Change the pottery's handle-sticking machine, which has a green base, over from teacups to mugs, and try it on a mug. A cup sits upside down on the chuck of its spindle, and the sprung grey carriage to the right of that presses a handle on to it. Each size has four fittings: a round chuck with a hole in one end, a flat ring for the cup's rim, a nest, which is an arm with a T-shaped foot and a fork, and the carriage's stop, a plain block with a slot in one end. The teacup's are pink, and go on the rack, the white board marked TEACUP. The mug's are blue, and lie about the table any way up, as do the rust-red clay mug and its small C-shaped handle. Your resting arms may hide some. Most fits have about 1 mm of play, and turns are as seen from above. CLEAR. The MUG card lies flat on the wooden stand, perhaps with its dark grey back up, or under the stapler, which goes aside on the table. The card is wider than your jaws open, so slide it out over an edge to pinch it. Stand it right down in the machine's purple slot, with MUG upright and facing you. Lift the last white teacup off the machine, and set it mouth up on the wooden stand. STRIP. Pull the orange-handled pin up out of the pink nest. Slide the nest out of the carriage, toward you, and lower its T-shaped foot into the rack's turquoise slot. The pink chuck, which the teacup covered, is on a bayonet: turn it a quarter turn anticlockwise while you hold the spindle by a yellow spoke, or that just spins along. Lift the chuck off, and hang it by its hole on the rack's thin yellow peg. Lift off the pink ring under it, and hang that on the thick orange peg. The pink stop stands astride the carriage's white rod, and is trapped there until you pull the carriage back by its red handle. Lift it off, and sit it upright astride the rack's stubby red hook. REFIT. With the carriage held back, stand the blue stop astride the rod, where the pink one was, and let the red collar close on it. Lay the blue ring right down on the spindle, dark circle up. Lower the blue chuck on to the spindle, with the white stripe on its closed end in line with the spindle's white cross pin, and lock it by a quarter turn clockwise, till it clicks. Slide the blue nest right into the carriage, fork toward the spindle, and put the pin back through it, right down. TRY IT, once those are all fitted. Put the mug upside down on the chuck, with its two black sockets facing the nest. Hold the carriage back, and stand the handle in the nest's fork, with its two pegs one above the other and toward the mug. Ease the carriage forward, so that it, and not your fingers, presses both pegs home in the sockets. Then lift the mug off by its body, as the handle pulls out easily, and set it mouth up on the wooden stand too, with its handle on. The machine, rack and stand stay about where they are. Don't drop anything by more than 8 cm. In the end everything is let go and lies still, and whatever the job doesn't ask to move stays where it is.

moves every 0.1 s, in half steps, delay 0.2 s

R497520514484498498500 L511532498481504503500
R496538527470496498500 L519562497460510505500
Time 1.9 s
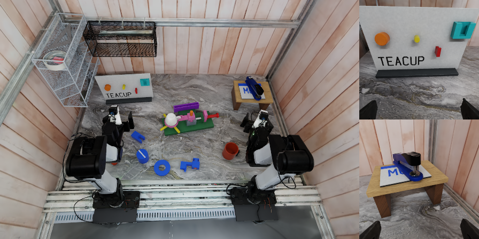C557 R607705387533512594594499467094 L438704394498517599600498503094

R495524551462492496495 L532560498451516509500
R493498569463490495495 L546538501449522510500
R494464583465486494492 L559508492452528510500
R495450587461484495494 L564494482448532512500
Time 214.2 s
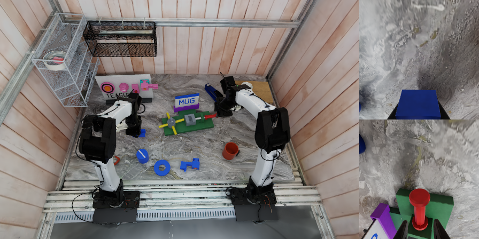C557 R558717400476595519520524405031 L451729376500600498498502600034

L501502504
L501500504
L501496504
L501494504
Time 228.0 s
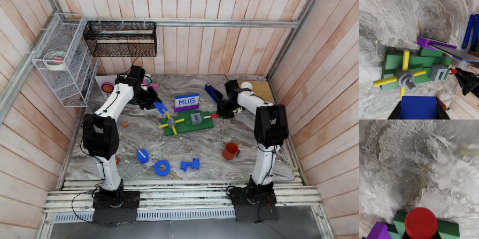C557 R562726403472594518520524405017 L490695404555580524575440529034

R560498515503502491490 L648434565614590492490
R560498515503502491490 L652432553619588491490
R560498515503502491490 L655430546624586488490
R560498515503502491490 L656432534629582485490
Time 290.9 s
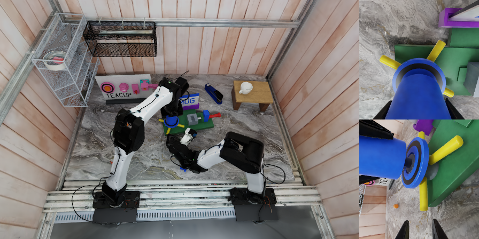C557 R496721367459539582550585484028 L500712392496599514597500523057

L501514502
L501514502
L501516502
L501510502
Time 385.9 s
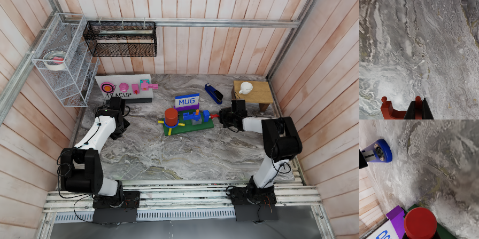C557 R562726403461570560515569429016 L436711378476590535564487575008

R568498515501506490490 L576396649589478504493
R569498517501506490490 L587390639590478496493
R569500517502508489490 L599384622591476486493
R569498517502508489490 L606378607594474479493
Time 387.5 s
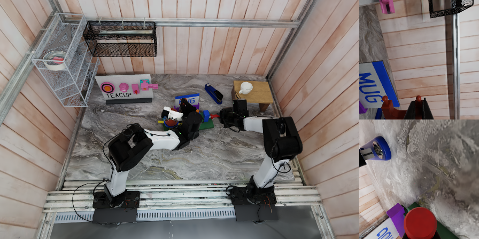C557 R562726403459569559514569429016 L512683397482504598513401507008

R569500517501508487490 L486530500509492485493
R570498519501508487490 L488512500507494486493
R569498517501508487490 L491500501506496487493
R569498517501508487490 L491500501505496489493
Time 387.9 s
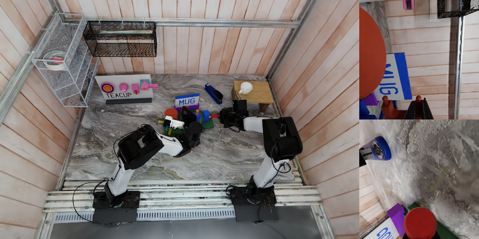C557 R562726403459569559514569429016 L512691394480502598507400504008

R569498517501508487490 L491502501504496492493
R570498519501508487490 L491502501504496492493
R569500517501508487490 L494504502503498493493
R569498517501508487490 L494506502
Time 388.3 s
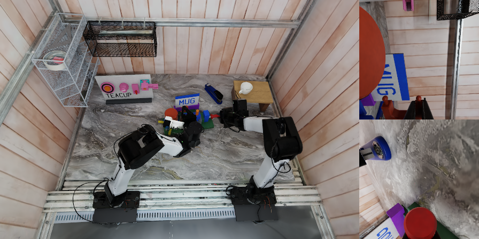C557 R562726403459569559514569429016 L512691394479501598504400502008

R569500517501508487490 L497506502
R569500517501508487490 L497504502
R569500517501508487490
R569500517501508487490
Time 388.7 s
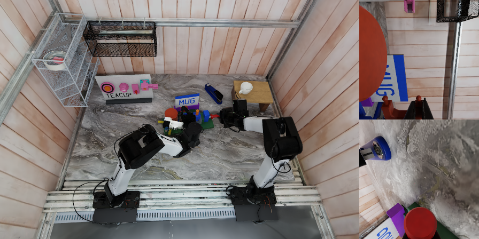C557 R562726403459569559514569429016 L511691394479501598502400501008

R569498517501508487490
R569498517501508487490
R569498517501508487490 L504506499
R570498519501508487490 L509512499498502504494
R569498517501508487490 L509516499
R569498517501508487490 L508516497
R569500517501508487490 L506514498
R569498517501508487490 L505514497
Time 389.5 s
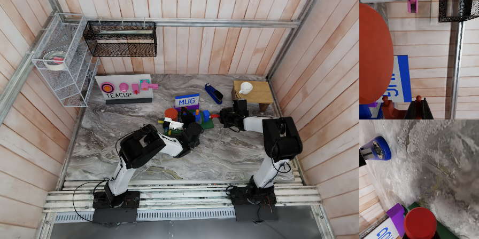C557 R562726403459569559514569429016 L511693394479501598503400502008

R570498519501508487490 L503514498
R570498519501508487490 L505516497
R569498517501508487490 L503514498
R569498517501508487490 L503514498
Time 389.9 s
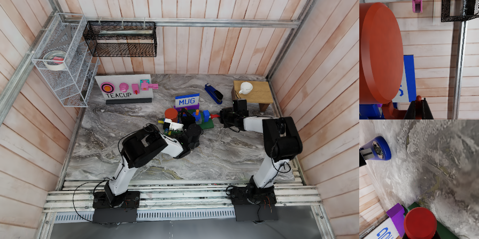C557 R562726403459569559514569429016 L511696394479502598504400503008

R570498519501508487490 L503508498
R569498517501508487490 L505502497
R569498517501508487490 L505498497
R570498519501508487490 L503498498
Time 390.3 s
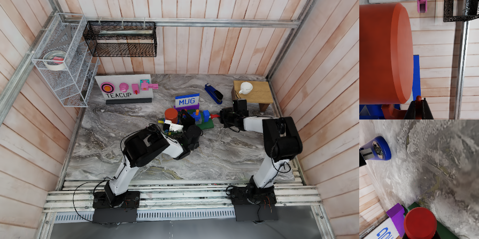C557 R562726403459569559514569429016 L511699394479502598504400503008

R569498517501508487490 L503498498
R569500517501508487490 L505498497
R570498519501508487490 L503498498
R569498517501508487490 L504498499
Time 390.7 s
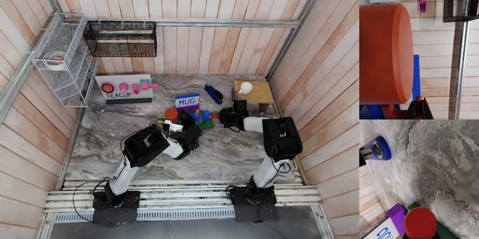C557 R562726403459569559514569429016 L511699394479501598503400502008

R569498517501508487490
R570498519501508487490 L503500498
R569500517501508487490 L503500498
R569498517501508487490 L502502496
R570498519501508487490 L502506496
R570498519501508487490 L502508496
R569498517501508487490 L502512496
R569498517501508487490 L502510496
R570498519501508487490 L502506496
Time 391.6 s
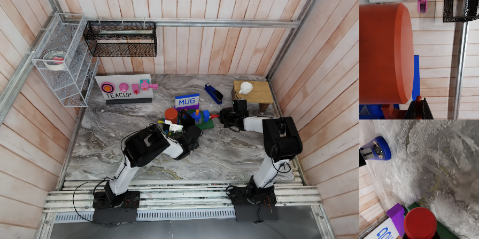C557 R562726403459569559514569429016 L511699394479501598503400502008

R570500519501508487490 L502504496
R570498519501508487490 L502502496
R569498517501508487490 L502502496
R569500517501508487490
R569500517501508487490
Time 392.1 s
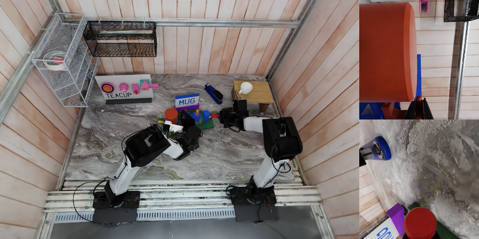C557 R562726403459569559514569429016 L511699394479501598503400502008

R570498519501508487490
R570500519501508487490
R569498517501508487490 L500508500
R569498517501508487490 L500512500
R570500519501508487490 L500512500
R570498519501508487490 L500512500
R569498517501508487490 L500510500
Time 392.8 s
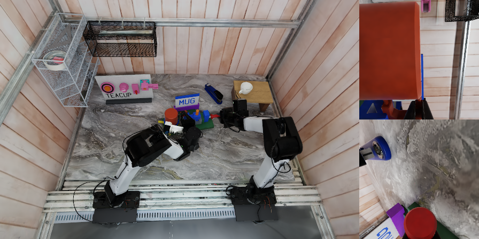C557 R562726403459569559514569429016 L511701393479502598503400502008

R569500517501508487490 L500510500
R570500519501508487490 L500512500
R570498519501508487490 L500512500
R569498517501508487490 L500508500
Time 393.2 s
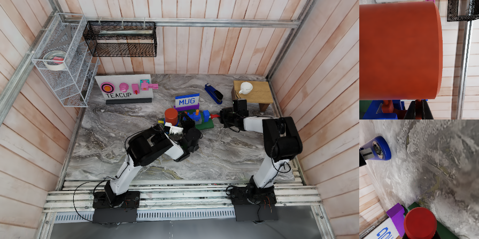C557 R562726403459569559514569429016 L511704393479502598504400502008

R569500517501508487490 L500504500
R569498517501508487490
R570500519501508487490
R570498519501508487490
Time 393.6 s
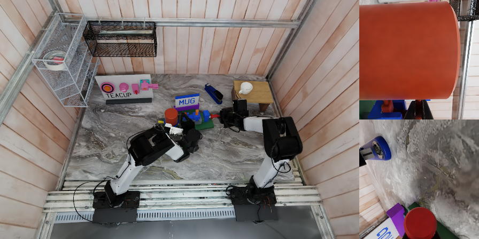C557 R562726403459569559514569429016 L511705393479501598503400502008

R570498519501508487490
R569498517501508487490
R569498517501508487490
R569498517501508487490
R570500519501508487490 L500500500501500502514
R570500519501508487490 L500500500501500502508
R569500517501508487490 L500500500500500500505
R569498517501508487490
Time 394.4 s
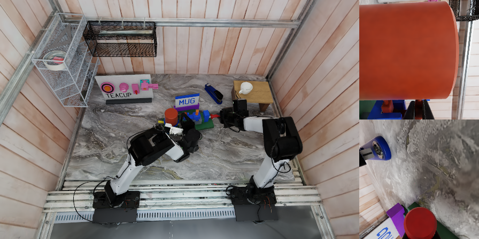C557 R562726403459569559514569429016 L511705393479501598504400502018

R570498519501508487490
R570498519501508487490
R570498519501508487490
R569498517501508487490 L500498486
R569500517501508487490 L501498476502498499500
R570500519501508487490 L501496468502496496500
